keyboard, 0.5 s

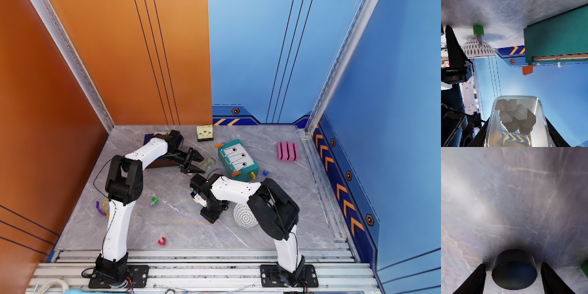R -24 864 359, 1 100 1, 58 -1 82, 59. L -72 744 525, 93 26 -27, 30 -9 95, 45. Camera 879, 0 76 65, 100 0 0

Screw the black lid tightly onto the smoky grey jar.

R> d1 f1 x29 L> x11
